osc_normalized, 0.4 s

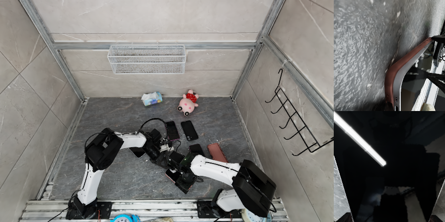R 114 -166 23, -5 -5 -100, 75 -66 0, 71. L 203 -58 10, -51 -64 -57, -41 -41 82, 0. Camera -117 -57 888, 64 -1 -77, -1 -100 0

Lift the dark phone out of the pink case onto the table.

[-0.001, -0.004, 0.141, 0.011, -0.003, -0.011, -0.33, -0.002, -0.012, 0.030, -0.026, 0.002, 0.002, 1.00]
